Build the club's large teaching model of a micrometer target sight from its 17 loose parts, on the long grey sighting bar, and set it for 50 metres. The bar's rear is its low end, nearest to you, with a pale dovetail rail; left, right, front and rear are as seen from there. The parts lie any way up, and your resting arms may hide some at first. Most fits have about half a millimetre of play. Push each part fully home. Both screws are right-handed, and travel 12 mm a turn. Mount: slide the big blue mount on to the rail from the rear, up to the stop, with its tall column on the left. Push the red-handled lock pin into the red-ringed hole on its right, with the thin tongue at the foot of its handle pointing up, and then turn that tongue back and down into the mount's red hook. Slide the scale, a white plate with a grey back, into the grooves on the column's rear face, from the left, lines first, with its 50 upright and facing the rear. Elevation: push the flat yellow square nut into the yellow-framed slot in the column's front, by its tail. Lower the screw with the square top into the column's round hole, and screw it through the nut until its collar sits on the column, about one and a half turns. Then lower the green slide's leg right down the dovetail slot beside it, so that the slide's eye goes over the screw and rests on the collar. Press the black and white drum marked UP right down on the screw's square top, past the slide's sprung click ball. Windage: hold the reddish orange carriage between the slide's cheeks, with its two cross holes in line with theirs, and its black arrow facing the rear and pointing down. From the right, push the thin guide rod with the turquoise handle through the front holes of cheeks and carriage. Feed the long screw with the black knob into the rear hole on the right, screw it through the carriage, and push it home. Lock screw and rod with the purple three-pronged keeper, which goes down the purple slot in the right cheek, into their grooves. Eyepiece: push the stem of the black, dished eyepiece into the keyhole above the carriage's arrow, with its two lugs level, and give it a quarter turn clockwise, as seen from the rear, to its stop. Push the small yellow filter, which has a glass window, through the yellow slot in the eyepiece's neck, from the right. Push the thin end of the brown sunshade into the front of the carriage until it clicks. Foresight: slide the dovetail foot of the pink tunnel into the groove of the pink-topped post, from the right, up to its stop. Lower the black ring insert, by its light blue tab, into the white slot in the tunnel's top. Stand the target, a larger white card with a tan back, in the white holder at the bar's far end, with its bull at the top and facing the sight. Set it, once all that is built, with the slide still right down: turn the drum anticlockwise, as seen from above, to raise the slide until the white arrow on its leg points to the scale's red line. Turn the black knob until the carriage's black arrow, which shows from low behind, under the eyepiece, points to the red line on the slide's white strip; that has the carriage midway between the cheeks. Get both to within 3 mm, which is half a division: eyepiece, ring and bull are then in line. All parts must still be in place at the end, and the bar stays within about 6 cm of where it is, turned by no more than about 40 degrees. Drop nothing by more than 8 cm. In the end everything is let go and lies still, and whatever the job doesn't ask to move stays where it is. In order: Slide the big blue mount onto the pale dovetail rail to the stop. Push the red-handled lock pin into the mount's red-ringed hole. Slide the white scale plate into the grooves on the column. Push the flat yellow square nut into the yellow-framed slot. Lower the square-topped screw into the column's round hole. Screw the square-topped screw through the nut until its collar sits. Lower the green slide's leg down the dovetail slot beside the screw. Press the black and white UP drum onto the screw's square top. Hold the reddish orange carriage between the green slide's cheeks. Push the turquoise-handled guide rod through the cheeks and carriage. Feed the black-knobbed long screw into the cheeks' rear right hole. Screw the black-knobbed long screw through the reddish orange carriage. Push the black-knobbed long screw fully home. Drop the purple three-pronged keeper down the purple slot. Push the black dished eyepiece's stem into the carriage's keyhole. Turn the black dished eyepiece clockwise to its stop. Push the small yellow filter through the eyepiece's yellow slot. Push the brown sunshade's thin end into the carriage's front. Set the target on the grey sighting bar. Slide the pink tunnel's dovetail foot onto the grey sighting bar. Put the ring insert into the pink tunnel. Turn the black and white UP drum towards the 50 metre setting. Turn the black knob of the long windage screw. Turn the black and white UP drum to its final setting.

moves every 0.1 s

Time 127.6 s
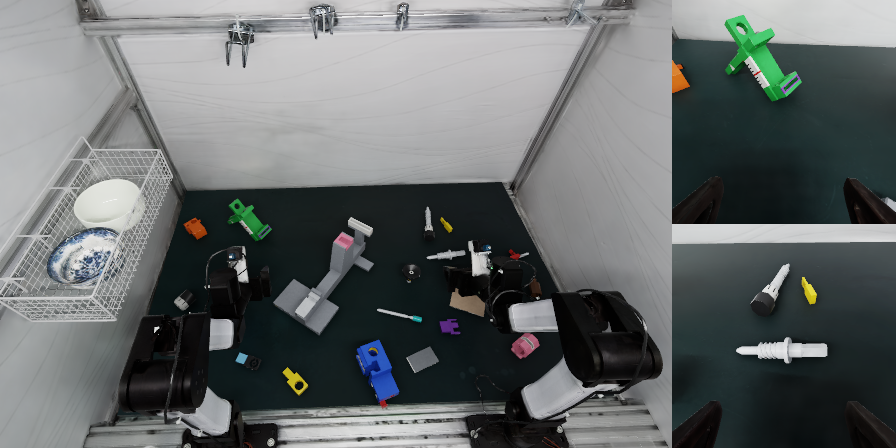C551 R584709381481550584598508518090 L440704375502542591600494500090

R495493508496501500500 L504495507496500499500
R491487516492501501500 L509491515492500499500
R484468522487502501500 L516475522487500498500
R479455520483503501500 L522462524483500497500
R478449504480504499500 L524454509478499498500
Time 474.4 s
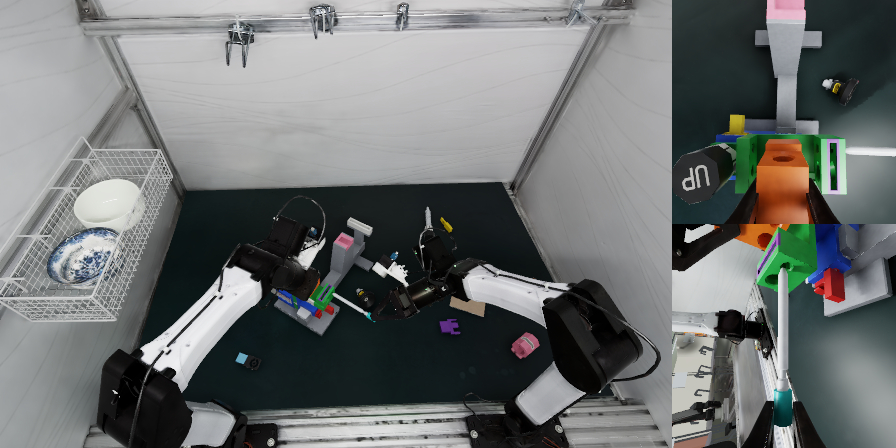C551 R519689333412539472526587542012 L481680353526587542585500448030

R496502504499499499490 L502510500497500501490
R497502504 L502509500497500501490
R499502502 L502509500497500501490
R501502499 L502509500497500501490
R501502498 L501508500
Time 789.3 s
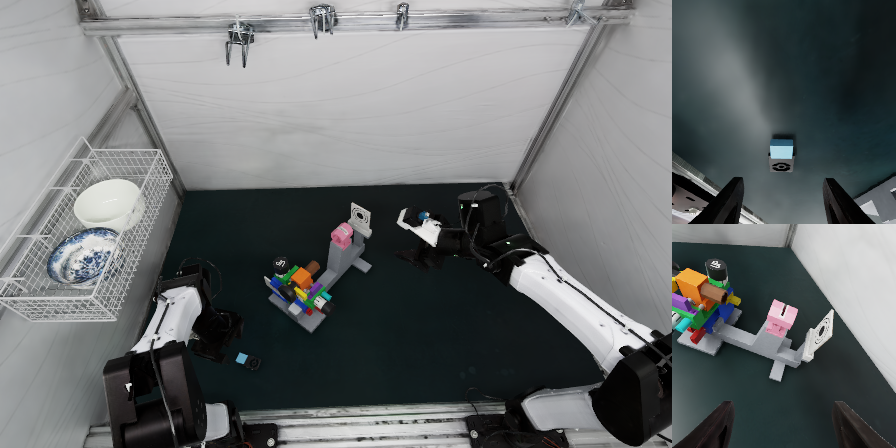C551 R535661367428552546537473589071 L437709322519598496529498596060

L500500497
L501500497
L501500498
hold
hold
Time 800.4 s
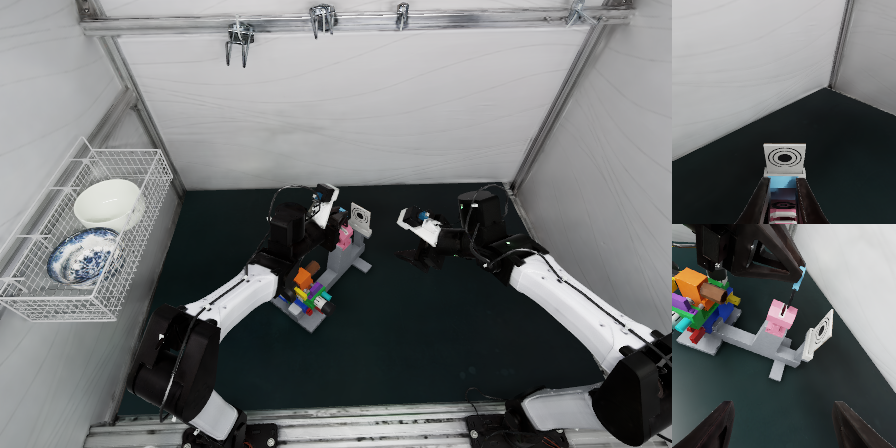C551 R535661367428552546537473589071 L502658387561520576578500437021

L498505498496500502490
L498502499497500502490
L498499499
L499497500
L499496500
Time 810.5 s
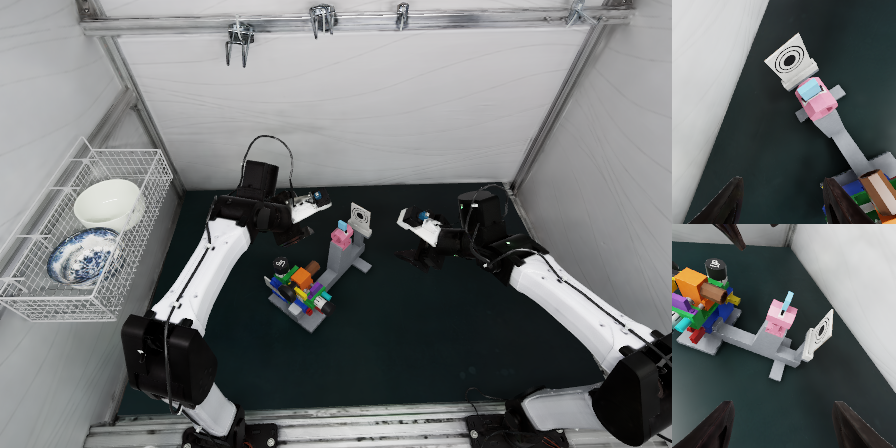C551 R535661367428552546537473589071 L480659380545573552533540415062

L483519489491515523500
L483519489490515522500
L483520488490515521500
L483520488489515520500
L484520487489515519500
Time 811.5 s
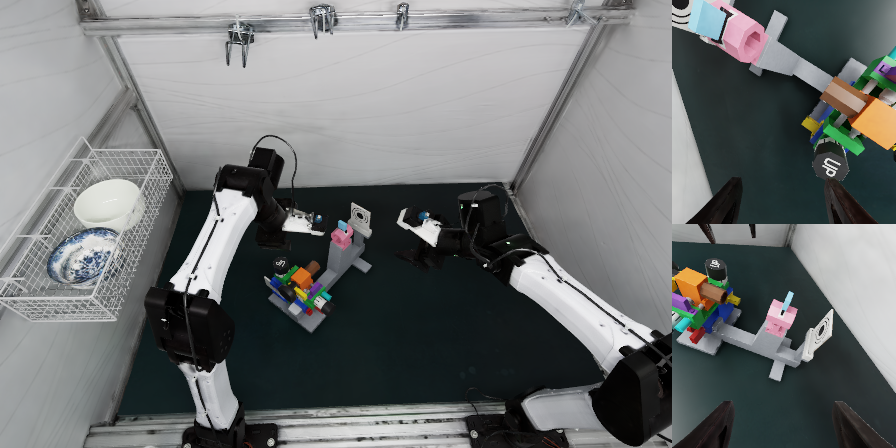C551 R535661367428552546537473589071 L470666373521595524486528405063

L489518485488514515500
L489517486487514514500
L489517487488513513500
L491518486488512512500
L492519487488512511500
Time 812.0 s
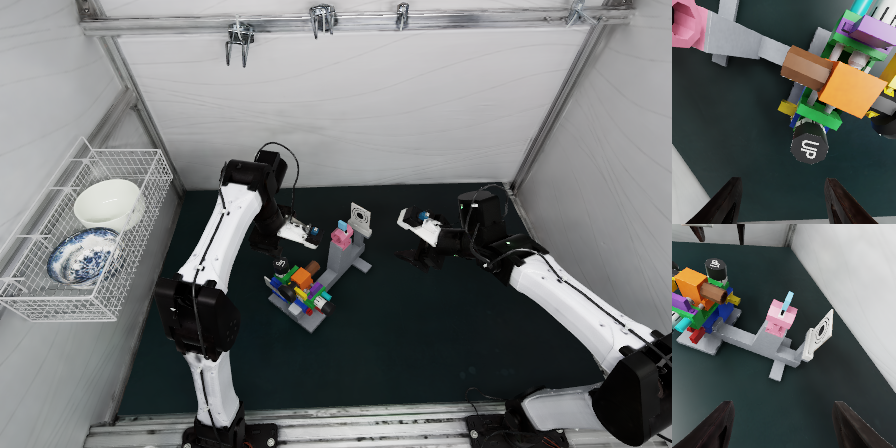C551 R535661367428552546537473589071 L466670370510599512470515406063

L494519490489511510500
L496518493491509509500
L497517493492507507500
L498516492492505505500
L498517491491504505500
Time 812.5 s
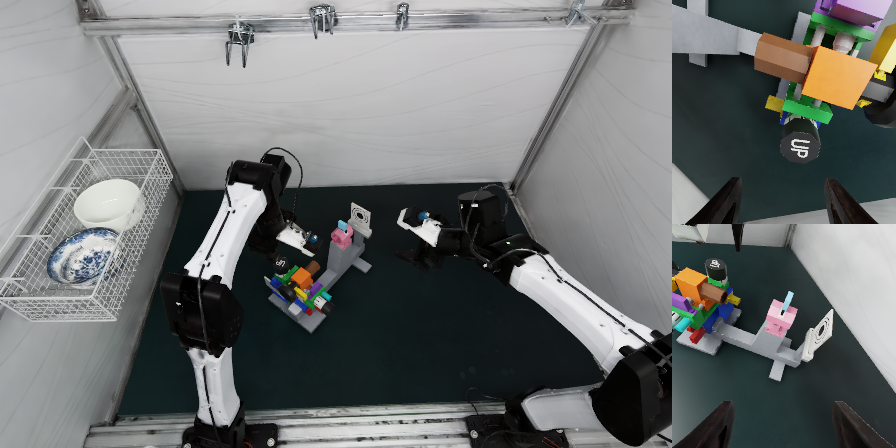C551 R535661367428552546537473589071 L464672369504600508461509408063

L499520490490504505500
L499520490490503504500
L500518491490503504500
L500515493491502503500
L501513493492502502500
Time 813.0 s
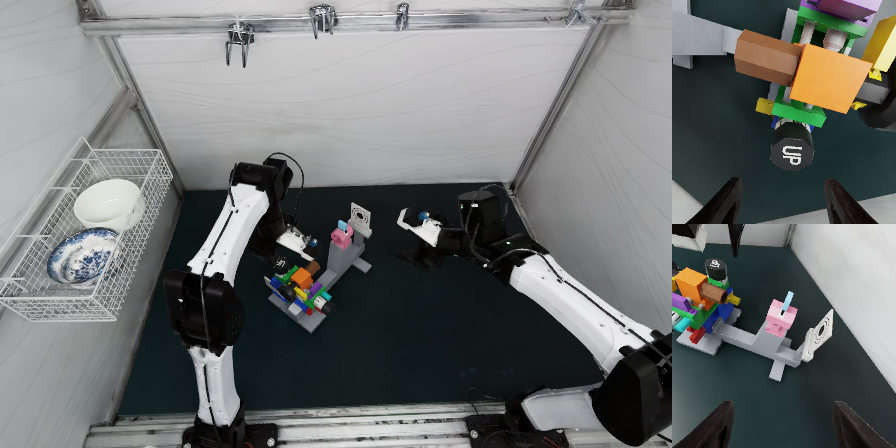C551 R535661367428552546537473589071 L464675368502600504460504409063

L501511494493502502500
L501509494494502502500
L501509494494502502500
L501508495495501502500
L501505496497501501500
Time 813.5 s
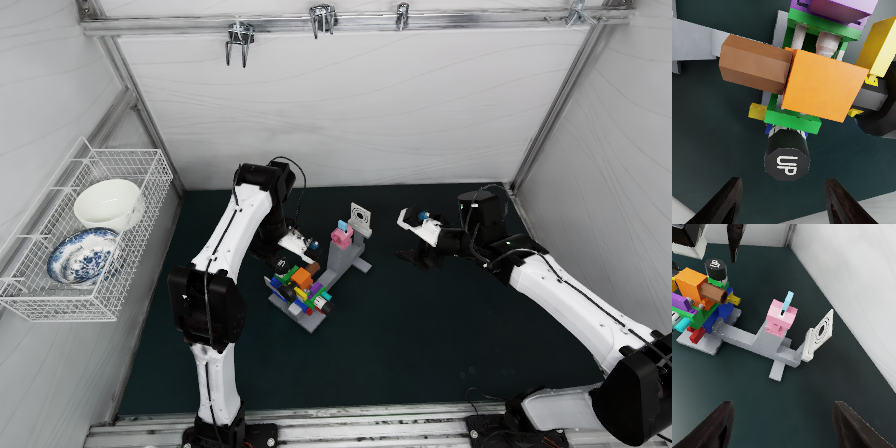C551 R535661367428552546537473589071 L464677367501600500459500409063

L500502498
hold
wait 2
L500504499
L500507499500502500500
L500509500
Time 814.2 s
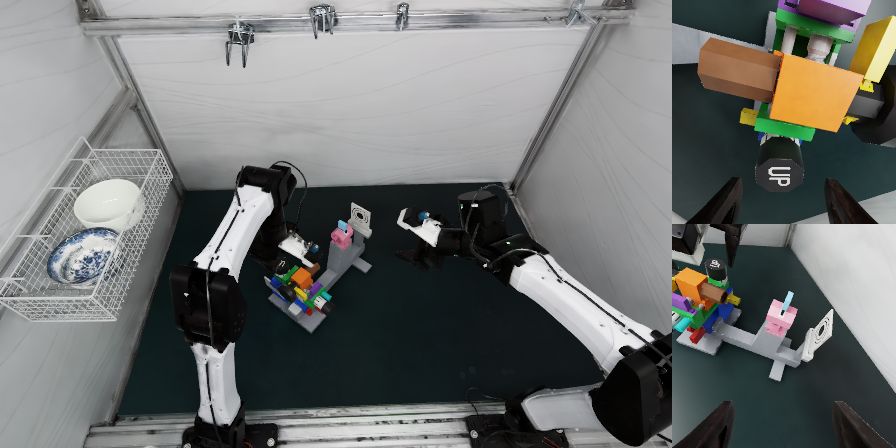C551 R535661367428552546537473589071 L464680365499600496458496410063

L501507502502503499500
L502503504504502498500
L502501504504501498500
L502500504505501498500
L502498504505500498500
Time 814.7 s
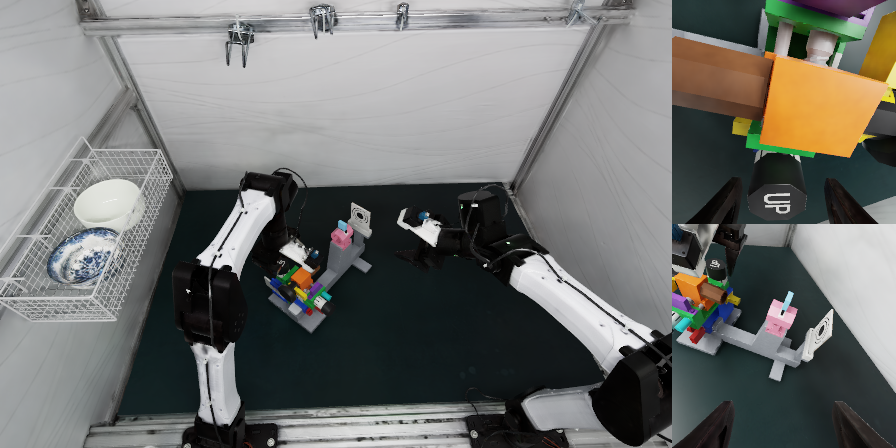C551 R535661367428552546537473589071 L464685365499600494456494411063

L502498503505500498500
L502497504505500498500
L501495503505500498500
L501493503505500498500
L501491503505500498500
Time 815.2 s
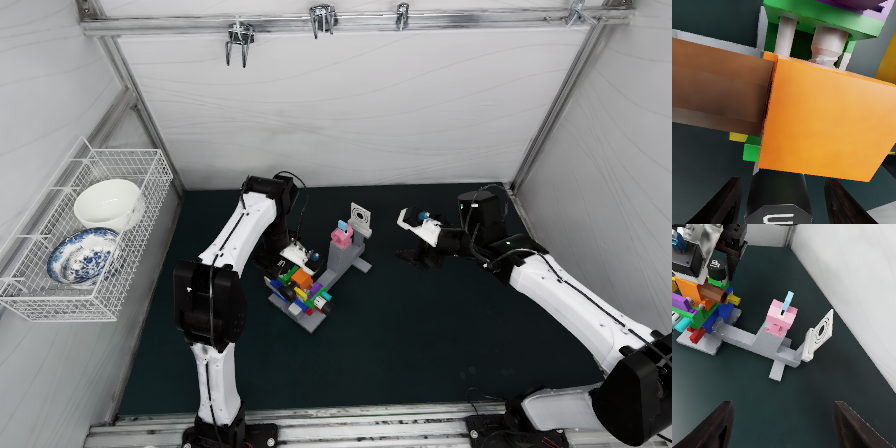C551 R535661367428552546537473589071 L464687365499600494456494411063

L501490503505500498500
L501490502505500498500
L501490502505500498500
L501491501504500498500
L501494501
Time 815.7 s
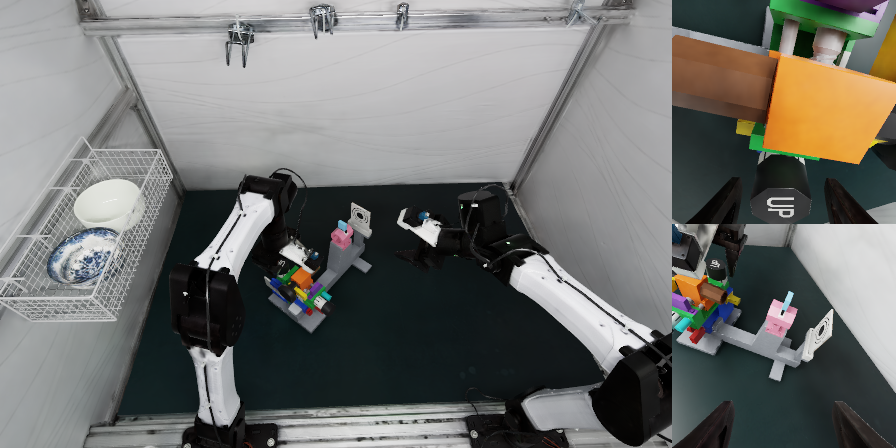C551 R535661367428552546537473589071 L464684366500600498455498411063

hold
hold
hold
hold
hold
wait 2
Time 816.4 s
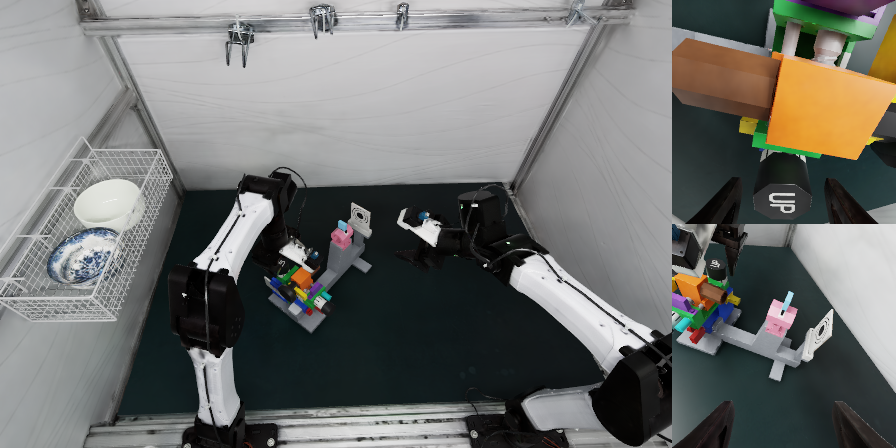C551 R535661367428552546537473589071 L464684366501600499455499411063

L500501500499500500461
L500501500500500500461
L500501500500500500479
L500501500500500500489
L500501500500500501489
L500501500499500500489
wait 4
L500501500499488500490
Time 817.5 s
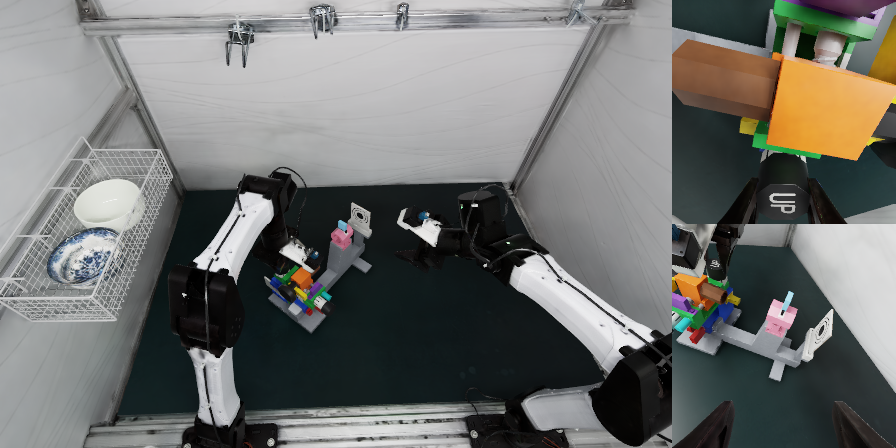C551 R535661367428552546537473589071 L465684366501600499456499410036

L500501500499476500490
L500501500499456500490
L500500500499441500490
L500500500499430500490
L500500500498424500490
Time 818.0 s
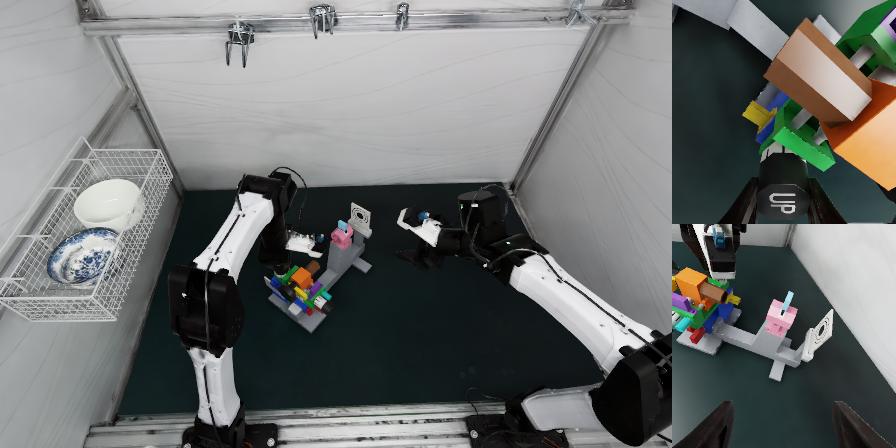C551 R535661367428552546537473589071 L464684366501600499509499400036

L500500500498420500490
L500500500498419500490
L500500500498418500490
L500501500498418499490
L500501500498418499490
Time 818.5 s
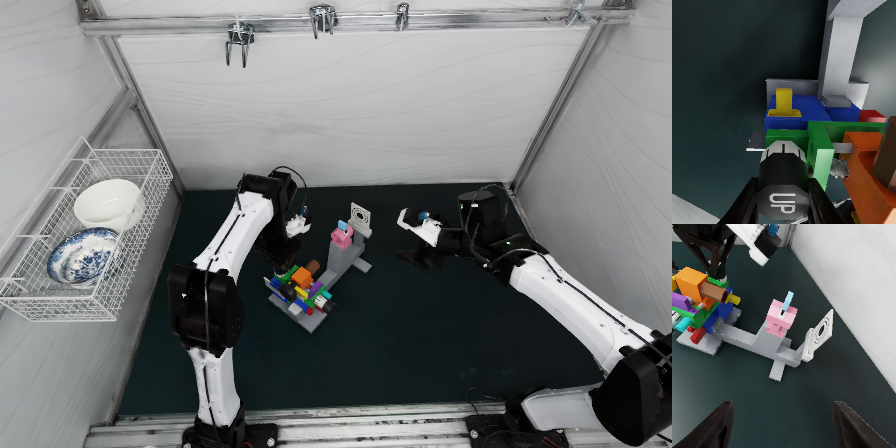C551 R535661367428552546537473589071 L464683366501600500585499448036

L500501500498418499490
L501501500498417499490
L501501500498417499490
L501501500498417499490
L501501500498417499490
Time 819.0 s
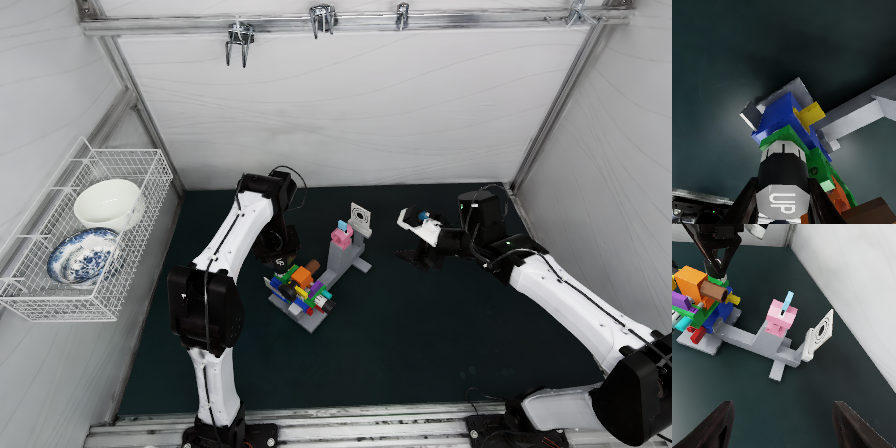C551 R535661367428552546537473589071 L464683365501600501592499539036

L501501500498417499490
L501502500498417499490
L501502500498419499490
L501502500498421499490
L501502500498433499490
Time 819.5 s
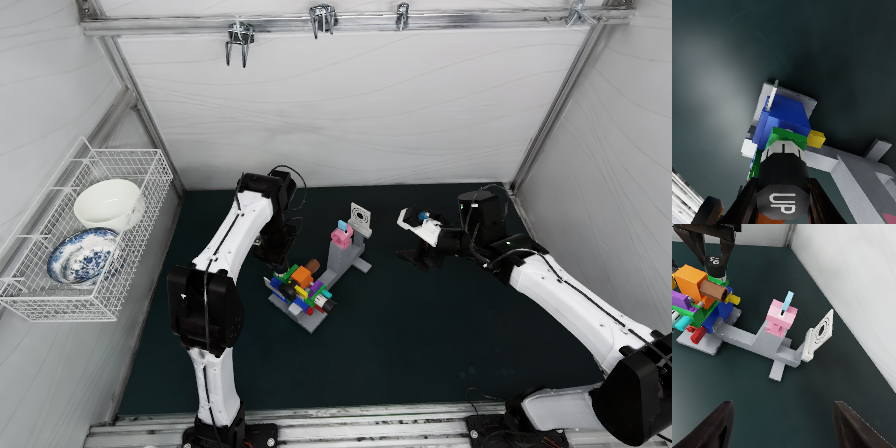C551 R535661367428552546537473589071 L464682365500600501523499597036

L502502501499445499490
L502502501499463499519
L502503501499477499519
L501503501499487500514
L499503502500493501500
